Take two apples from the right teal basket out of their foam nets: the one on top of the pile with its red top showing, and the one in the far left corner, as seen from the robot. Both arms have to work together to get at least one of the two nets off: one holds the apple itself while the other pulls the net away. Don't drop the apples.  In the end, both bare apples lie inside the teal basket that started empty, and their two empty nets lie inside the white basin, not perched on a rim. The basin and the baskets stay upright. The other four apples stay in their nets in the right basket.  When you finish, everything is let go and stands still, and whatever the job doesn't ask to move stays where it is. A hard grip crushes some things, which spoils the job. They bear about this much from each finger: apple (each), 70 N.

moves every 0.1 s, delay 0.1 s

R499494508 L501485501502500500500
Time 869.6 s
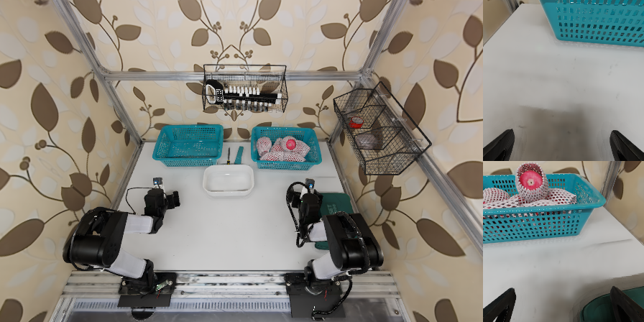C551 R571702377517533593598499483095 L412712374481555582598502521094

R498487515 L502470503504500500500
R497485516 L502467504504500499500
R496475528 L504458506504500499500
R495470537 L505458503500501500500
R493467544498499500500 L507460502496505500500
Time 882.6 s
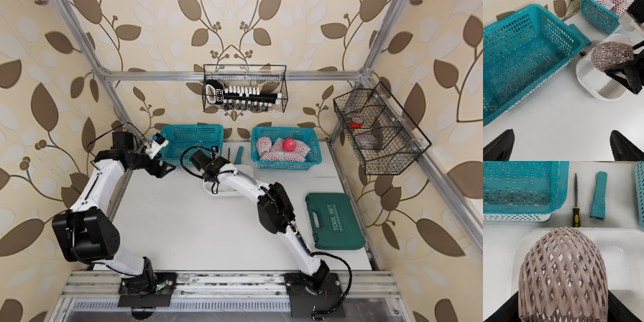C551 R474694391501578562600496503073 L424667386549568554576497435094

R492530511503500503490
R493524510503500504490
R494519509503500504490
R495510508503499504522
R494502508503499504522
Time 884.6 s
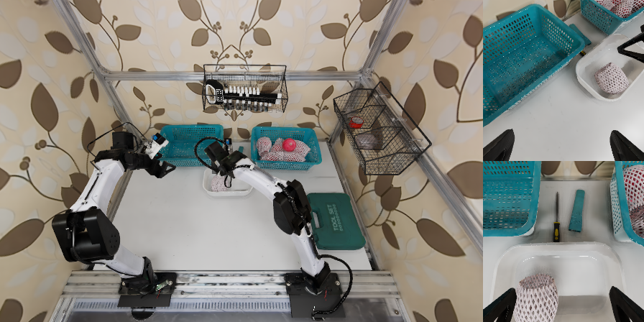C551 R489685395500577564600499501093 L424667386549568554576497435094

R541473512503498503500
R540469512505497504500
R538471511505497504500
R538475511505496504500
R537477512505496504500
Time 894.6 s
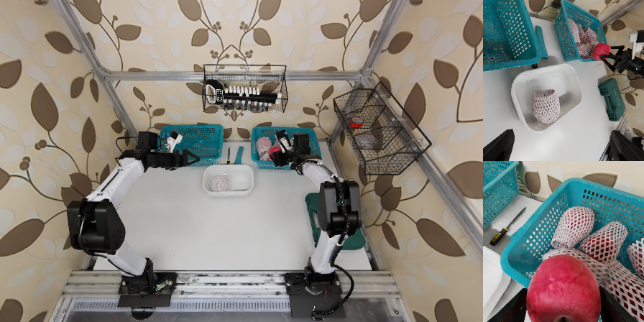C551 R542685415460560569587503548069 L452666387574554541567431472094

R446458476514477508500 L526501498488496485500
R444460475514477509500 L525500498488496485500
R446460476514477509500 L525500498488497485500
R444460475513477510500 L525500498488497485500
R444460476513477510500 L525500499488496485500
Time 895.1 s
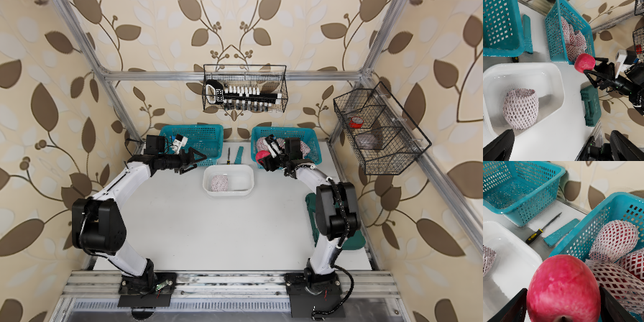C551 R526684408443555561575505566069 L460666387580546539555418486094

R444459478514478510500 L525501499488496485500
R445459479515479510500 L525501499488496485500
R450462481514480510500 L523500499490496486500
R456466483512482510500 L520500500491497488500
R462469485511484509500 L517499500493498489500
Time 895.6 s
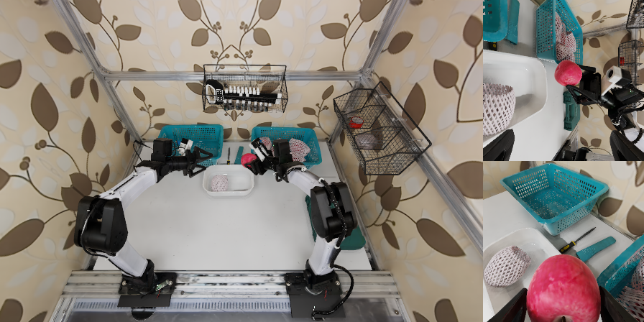C551 R510682402428547551560506580069 L468667387584538538541409501094

R469471487510486508500 L514499500494498491500
R472468487510488508500 L514501498494499492500
R475467488510489507500 L514501497494499493500
R476466489510489507500 L514502498495499493500
R477467489509489507500 L512503498495499494500
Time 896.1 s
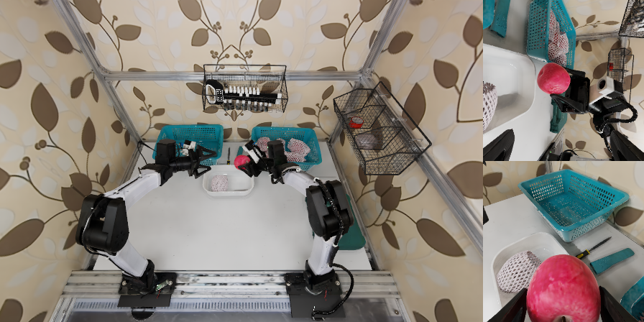C551 R503682400423544546553506584069 L472666387586533539532406508094

R478468490509490507500 L511504498495499494500
R478466491510490507500 L511503498495499495500
R478463491511490508500 L511503498496499495500
R481463492510491507500 L509504498497499497500
R484463493510492507500 L506505499
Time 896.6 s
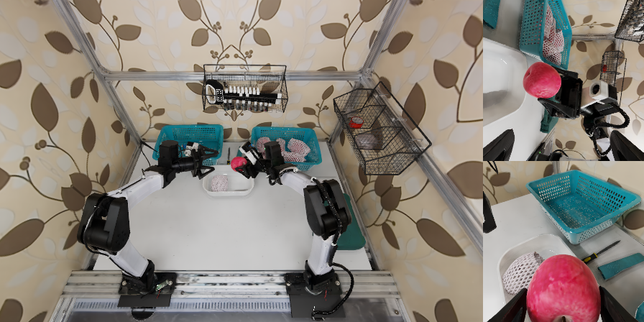C551 R499683398420543542550506587069 L475665387588528539525404513094

R486464494509493507500 L504505499
R486464494509493507500 L503506499
R487465494509493507500 L503506499
R486465494509493506500 L503506499
R488467495508494506500 L503506499
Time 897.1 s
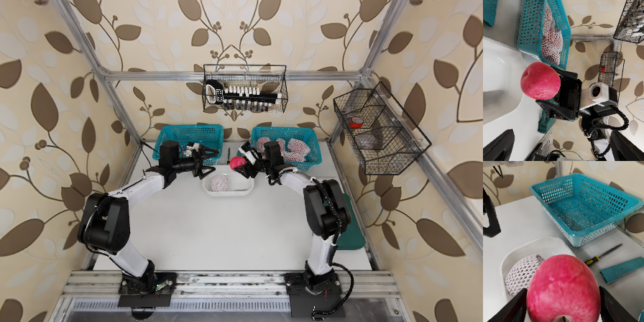C551 R498682397419541541547506588069 L476665387588527539524404514094

R492471496507496504500 L502504499
R497477497506498503500
R501484498504500502500
R501490499
R501498500
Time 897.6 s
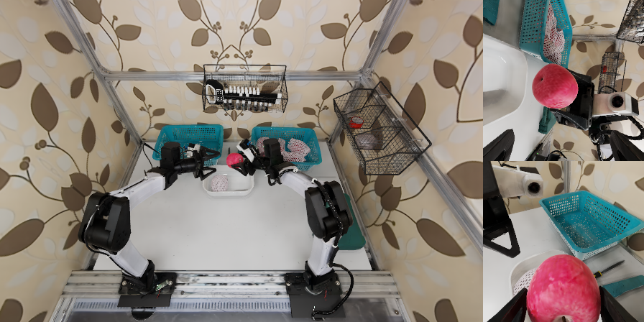C551 R495674396415534540543502590069 L476666387588528539524404515094

R502504500
R501506500
R501506500
R502506500
R501506500
R501506500
R501506500
R501505500
R501505500
R501505500
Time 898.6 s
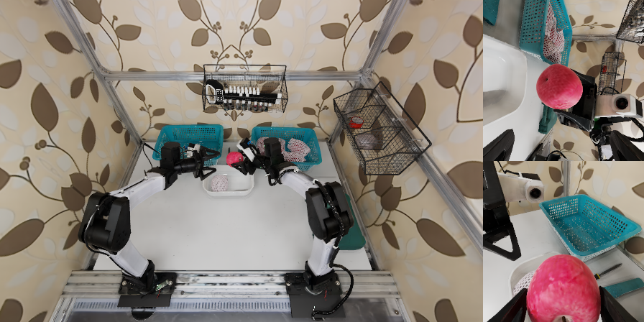C551 R495673397415533540543500590069 L476666387588528539524404515094

R501505499
R501504499
R500503500
hold
hold
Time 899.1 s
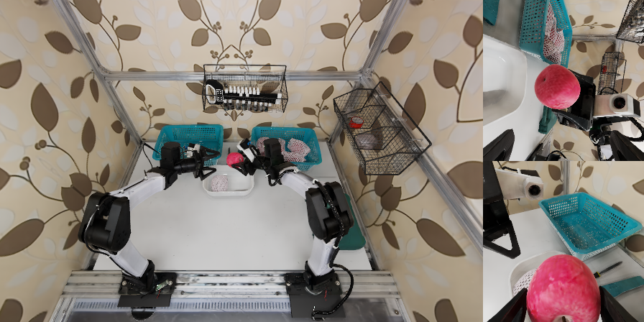C551 R495674396415534540543501590069 L476666387588528539524404515094

hold
L508507505
L515514510499500500500
L526519517
L531519523
L524506522
L523496522505498498500
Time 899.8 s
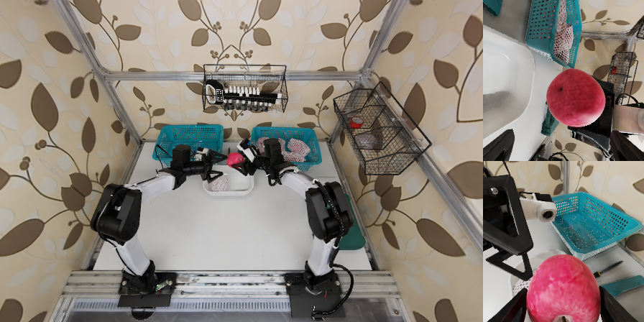C551 R495674396415534540543501590069 L484676389588531536526405519094

L524492522506498498500
L527491521505498498500
L527493518504498498500
L516493514503498499494
L507492512503497499494
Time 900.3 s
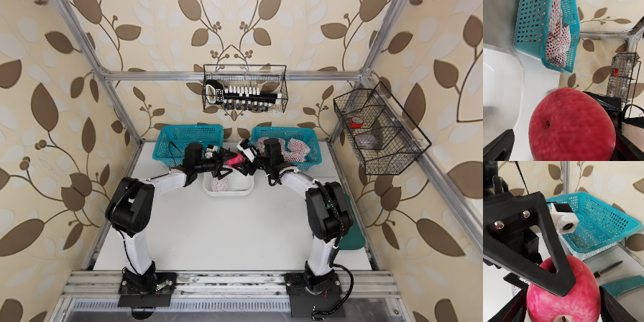C551 R495674396415534540543501590069 L494677394588530536525405517094

L501492511503497499488
L500493509503498499488
L500494508502498499488
R500498501 L500495508502499499488
R500497501 L500495507502499499488
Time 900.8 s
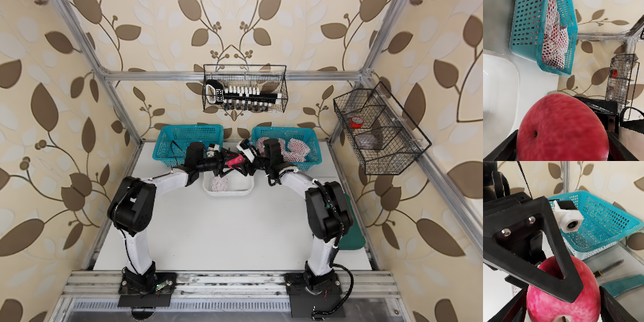C551 R495674396415535540543502590069 L495676395588529538525404516076

R500498500 L500496506501499499488
R499498499 L500496504501499499494
R499499498 L499496503501499499494
R499499498500499500526 L499497503501499499494
R499499498500499500526 L500497502501499499504
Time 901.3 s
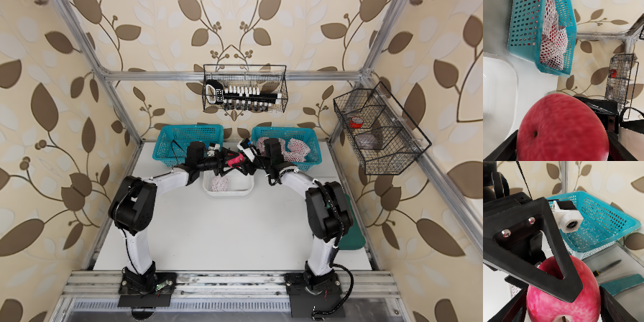C551 R496674397416535541544501590069 L496676396588528537524404515075

R499500498500499500516 L501496501
R500503498 L501493499503501499500
R501504498 L501492499503502499500
R501504498 L501493498503502499500
R511495493500500500500 L501493498
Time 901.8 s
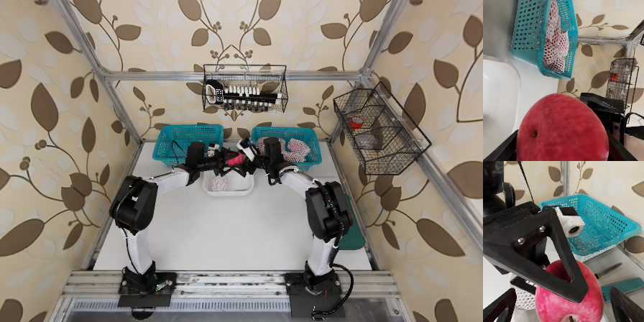C551 R495673397415533540543501590093 L496676397587529539524404517075

R521485487501500500500 L501495497
R521485487 L501496497
R531487489500505499500 L501496498
R539496491496510497500 L500497498
R539514498491516495500 L491497504
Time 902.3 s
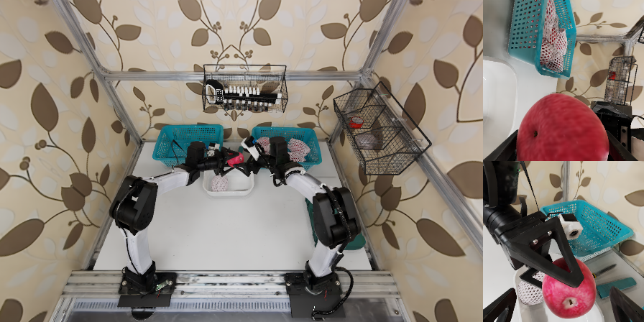C551 R500667394415531542544499590093 L496676397588528539524404515075

R536521508489522493500 L481498510
R527525513488524493500 L469498517
R524526515488524493500 L460501522499499501500
R522523513489523494500 L461506521497499502500
R519521512490522495500 L463512519495501502500
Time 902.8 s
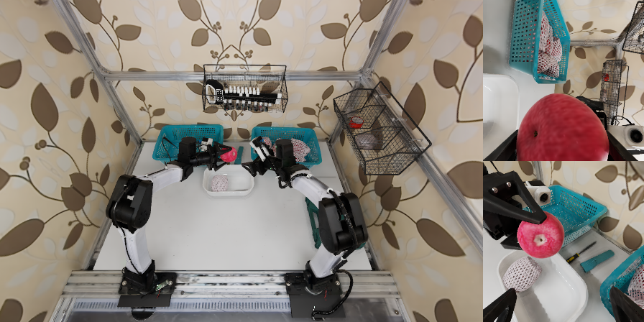C551 R510671397428540556562503578093 L486671403588524541522403510075

R518521512490521495500 L465519517493502503500
R519522513490522495500 L463523517492502503500
R520523515490523494500 L461525517492501506500
R520524518490524494500 L461524516493501509500
R518522517491522494500 L467523512493502509500
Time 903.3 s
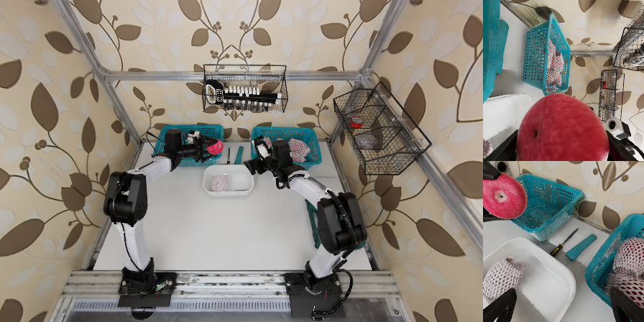C551 R514675401444548567578505562093 L470670412587526542525403509075

R521524520491524493500 L468526511494502512500
R523525522490526492500 L466531510493501515500
R526528527490528490494 L463536511494501520500
R529531529489530489494 L460538511494499523500
R532531532490528487488 L461540509494498525500
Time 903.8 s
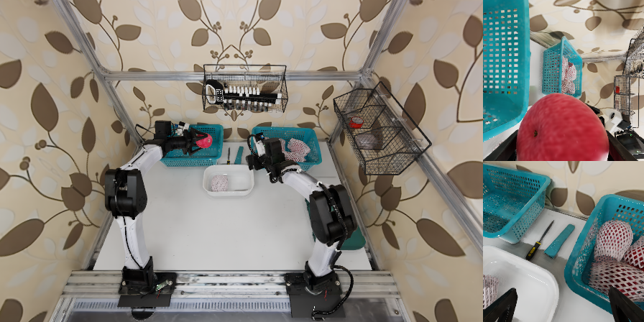C551 R517680408463556574590504543092 L459670420583535544537407504075

R534531534491526485488 L463542506493498526500
R529524524493520487490 L473540499492499520500
R528522523494516487500 L474540498492498521500
R529520524495513486500 L472540499492498522500
R529518532496511485500 L469537504495497525500
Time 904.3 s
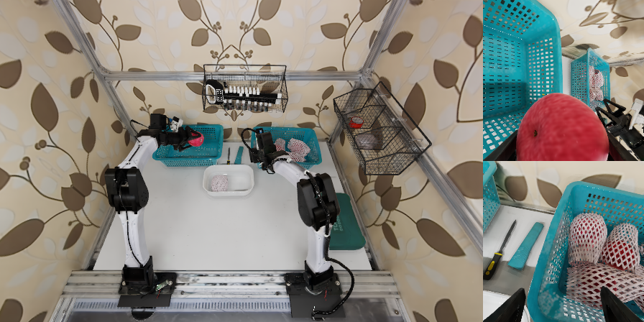C551 R523687420488564576598494521075 L447674426570553548560420500075

R529521533495509484500 L466537505496497527500
R531517530496508483500 L466538503495496528500
R531512527497507483500 L466538503495496528500
R526510515496505487500 L465538503495495528500
R520510506496504490500 L466538503495496528500
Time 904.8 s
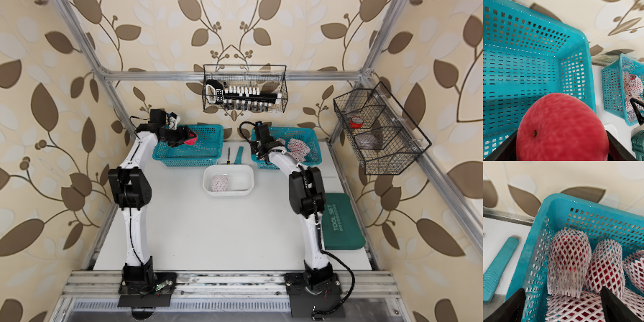C551 R527689436503564577597480513075 L437678432548569554583444497075

R517512499496504493500 L467537503496496528500
R515513498496504494500 L468536504496496528500
R514513498496504494500 L474532499495496521500
R514513498496503495500 L476530500495496520500
R512511499497503496500 L480528499495497518500
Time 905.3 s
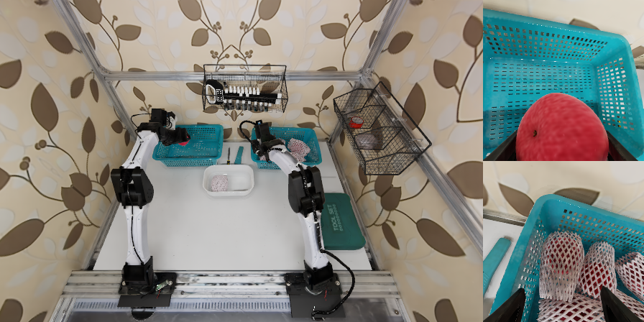C551 R529689436506564577596477512075 L427683435527577559595468498075

R509507500498502497500 L481528500496497518500
R505503500 L486526500495498514500
L488524500496498513500
R498498501 L488524500496498512500
R498498501 L488524500496497512500
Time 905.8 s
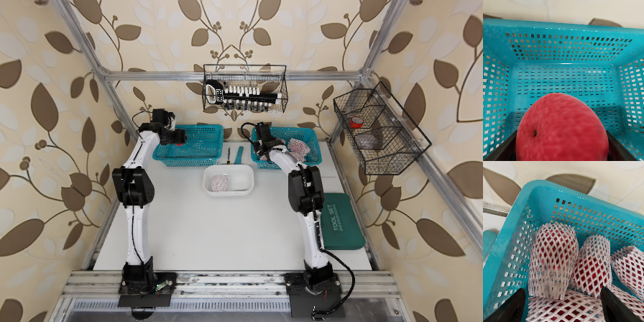C551 R532692436511566574596473510075 L421685437512579560599486499075

R498498501 L488524501497497511500
L489525501496497511500
L491526499495497509500
L494527496494498507500
L496526495494498505500
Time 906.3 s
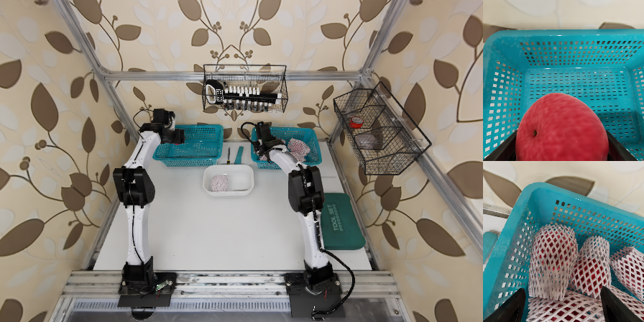C551 R532692436511566575596473510075 L418685439504578562600495500075

L497524495494498504500
L498524494494498503500
L498524494493498503500
L498522494494498502500
L498517495495498501500
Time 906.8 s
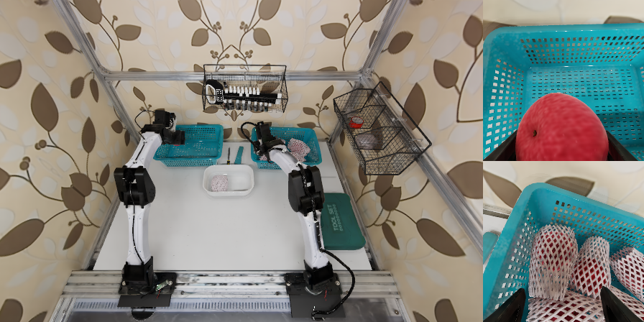C551 R532691436511566575596473510075 L418688439502579561600498500075

L498510495496499501500
L499504497
L500501498
hold
L500498500
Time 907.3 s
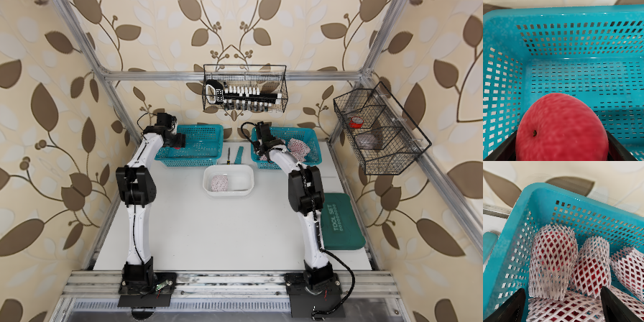C551 R532692436511566575596473510075 L417692437500582558600499501075

L500496501
L501495502
L501495502
L501496501
L500499500
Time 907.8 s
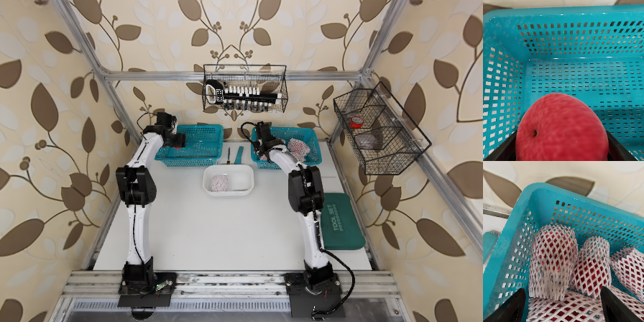C551 R532692436511566575596473510075 L417692437500582558600499501075

hold
hold
R499506501497501504500 L501510503500500499490
R498513503493502507500 L501520507
R497518503490504510500 L501534513
R499521500488505512500 L501543516499500500490
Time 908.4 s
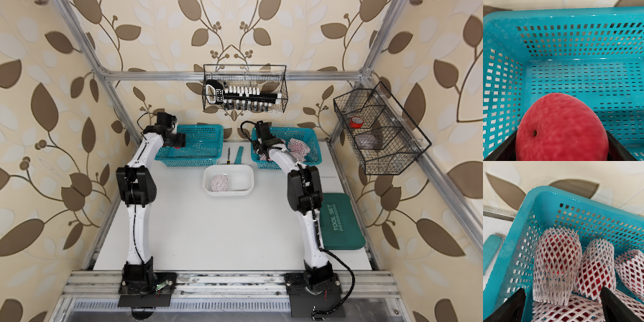C551 R530692438508567574597476511075 L417693438500581558600499501075

R502519496489505510500 L501538513
R502517494489504509500 L501530513
R501514494490504508500 L502515515504500499490
R500513495490503507500 L502505518506500499490
R501512494492503505500 L502500516506500499490
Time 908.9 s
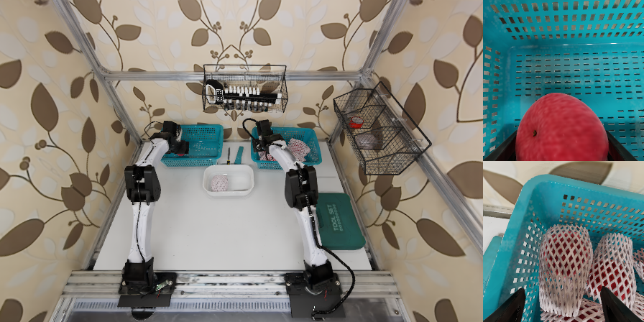C551 R530696440503574567599487509075 L417709440500585553600499501075

R502514493491503504500 L501502513505499499490
R503515492491503503500 L501505510504499499490
R503514494492503503500 L501507509504499500490
R504513493492502502500 L501508508
R505511493493502501500 L501510506
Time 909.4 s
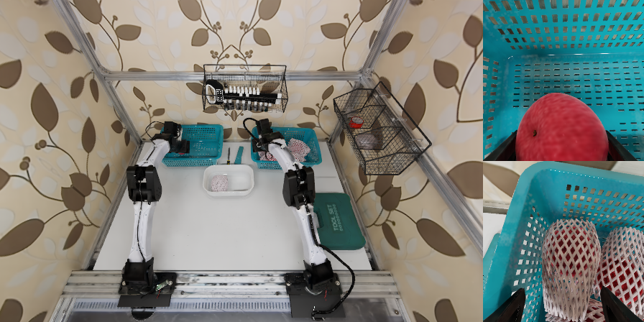C551 R529699440501578562599493509075 L417710444500582557600499501075

R505508494494502501500 L501513504
R505507494494502501500 L500516504
R504507495494502500500 L499516503
R504507494495502500500 L499514502500499499520
R504508493495502500500 L499510501500499499520
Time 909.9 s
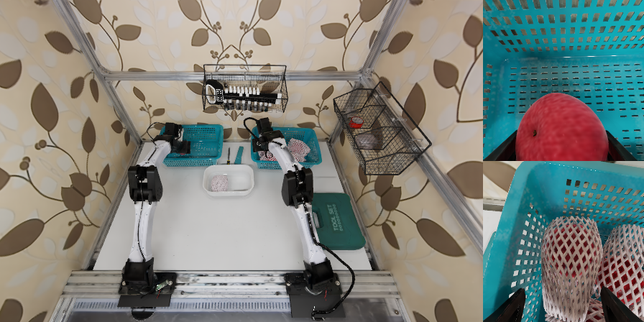C551 R529700440500581559599494509075 L418713445500581558600499501078

R505508492495502500500 L499507501500499500514
R504506494496502500500 L499509498
R503504496 L499510497
R502502499 L499510497
L499509497
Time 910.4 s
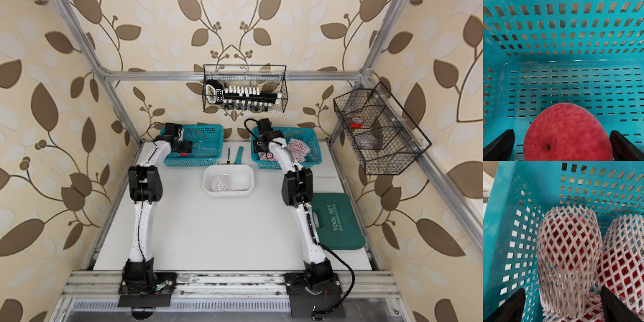C551 R530701438501583555600494507075 L418712446500580560600499501093

L499509497
R499499502 L499509497
R499497502 L499509497
R499497502 L499507497
R499497502 L500504498
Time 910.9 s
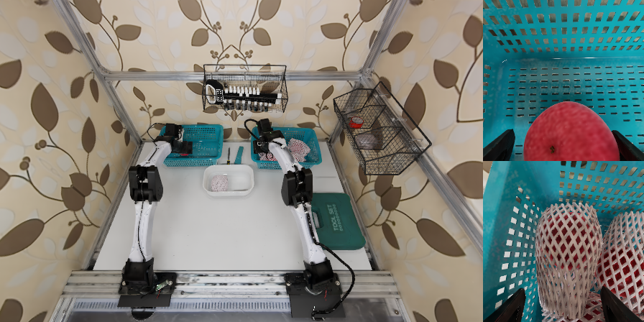C551 R530702438501584555600494507075 L418714446500581559600499502093

hold
hold
hold
hold
hold
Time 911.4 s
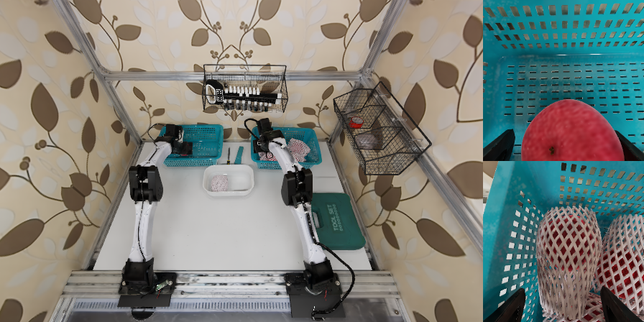C551 R530701438501583555600494507075 L418715445500582558600499502093

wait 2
R500505499500500500494
R500509499499500500494
R501512499498500499500
R500507501
R500509501
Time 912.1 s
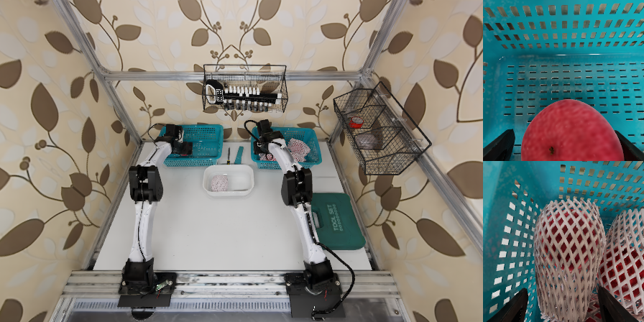C551 R530704438502584554600494507070 L418715445500582558600499502093

R501508500499500500500
R501510500
R501512499498500499500
R501512499
R502512499
